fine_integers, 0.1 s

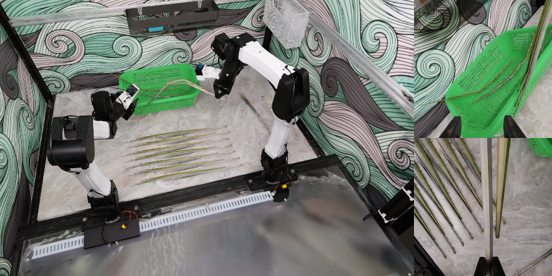R 282 -163 227, 16 25 -95, 85 -53 1, 6. L 400 165 192, 82 -54 -19, -54 -63 -55, 41. Camera -509 94 929, 63 -17 -75, -26 -97 0
28176,-16291,22732,-26010,-14483,-4015,592,40038,16537,19203,-20026,13408,-19956,4094

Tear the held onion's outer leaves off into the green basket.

26089,-14986,27078,-26116,-12784,-5344,356,39684,13649,20354,-19995,13082,-20184,4158
